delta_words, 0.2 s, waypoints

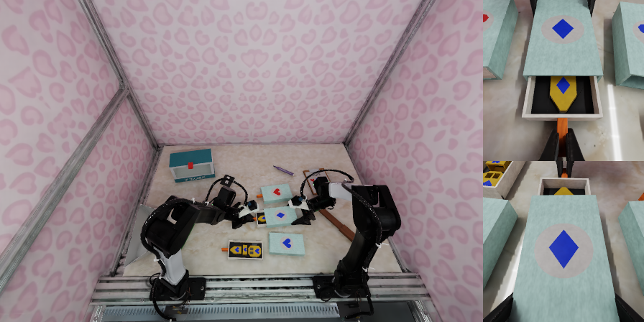R 226 867 397, -78 62 -11, -12 3 99, 80. L 42 870 376, 79 61 6, 11 -5 -99, 9. Camera 893, 0 77 64, 100 0 0

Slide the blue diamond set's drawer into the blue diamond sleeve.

R away 5 tipaway 1 close 41 L right 26 up 3 away 9 tipaway 2 ccw 1 tipleft 1 close 9
